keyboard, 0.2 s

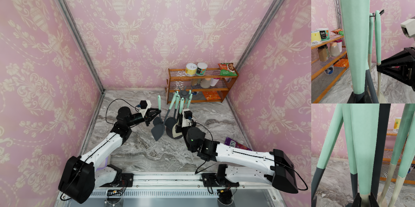R 134 595 397, -19 7 98, 98 -1 19, 11. L 13 569 407, 93 -4 36, 37 2 -93, 11. Camera 877, 0 78 63, 100 1 0

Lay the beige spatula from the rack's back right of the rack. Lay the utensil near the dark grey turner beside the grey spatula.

R> a4 r4 s3 e3 x11 L> f1 s1 x11
